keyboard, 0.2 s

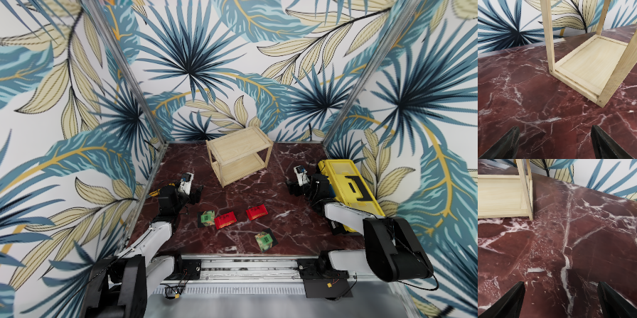R 305 707 419, -23 54 81, 94 -10 34, 75. L -206 677 369, 29 40 87, 95 3 -33, 74. Camera 797, 1 78 62, 100 -2 0

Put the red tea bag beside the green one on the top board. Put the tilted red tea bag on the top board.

R> a30 f5 s20 k4 q15 l4 x1 L> d34 f8 s43 k6 e14 j4 x1
